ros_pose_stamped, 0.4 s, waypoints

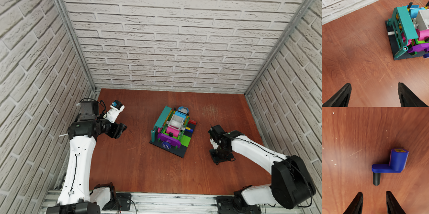R 205 -238 55, 1 -11 -99, 20 -97 11, 36. L 286 274 252, 58 -36 -73, -53 -85 0, 70. Camera -111 93 905, 61 -2 -79, 2 -100 4
right_pose: {position: {x: 0.2046, y: -0.2377, z: 0.0554}, orientation: {x: 0.993, y: 0.101, z: -0.001, w: 0.057}}
right_gripper: {position: 0.0363}
left_pose: {position: {x: 0.2859, y: 0.2744, z: 0.2525}, orientation: {x: 0.895, y: -0.257, z: 0.350, w: 0.101}}
left_gripper: {position: 0.0702}

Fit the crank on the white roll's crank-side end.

right_pose: {position: {x: 0.2058, y: -0.2443, z: 0.0151}, orientation: {x: 0.994, y: 0.099, z: -0.003, w: 0.051}}
right_gripper: {position: 0.0359}
left_pose: {position: {x: 0.2857, y: 0.2742, z: 0.2526}, orientation: {x: 0.895, y: -0.257, z: 0.351, w: 0.100}}
left_gripper: {position: 0.0710}
